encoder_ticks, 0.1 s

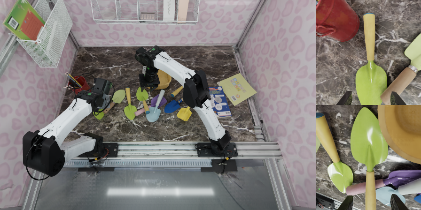R joints 44 136 132 -82 -16 34, 308 59 102, -17 24 -96, 15 -95 -26, 45. L joints -19 59 39 -48 -28 -22, 232 310 102, 44 34 -83, 21 -94 -27, 45. Camera -185 -8 877, 46 0 -89, 0 -100 -1
2545,3600,3545,1115,1863,2438,45,1834,2722,2487,1500,1728,1801,45

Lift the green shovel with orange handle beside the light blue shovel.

2554,3643,3610,1048,1840,2428,44,1834,2722,2487,1500,1728,1801,44
